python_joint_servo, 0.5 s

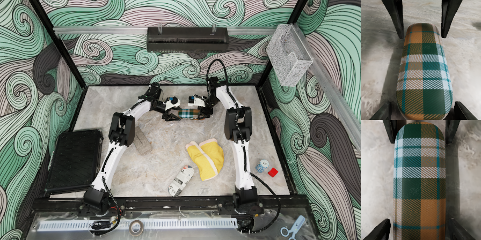R joints 9 146 129 -68 -27 -76, 495 -154 35, 3 46 -89, 100 -8 -1, 67. L joints -19 162 136 -37 60 58, 505 -36 12, -8 -89 -44, -100 9 1, 68. Camera -162 -30 933, 56 -1 -83, -2 -100 1
right.servo_j([0.149, 2.545, 2.245, -1.182, -0.467, -1.323])
right.gripper.move(0.067)
left.servo_j([-0.335, 2.829, 2.377, -0.640, 1.045, 1.020])
left.gripper.move(0.068)

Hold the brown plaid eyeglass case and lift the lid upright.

right.servo_j([0.148, 2.541, 2.239, -1.173, -0.466, -1.321])
right.gripper.move(0.052)
left.servo_j([-0.337, 2.858, 2.411, -0.660, 1.046, 1.031])
left.gripper.move(0.050)
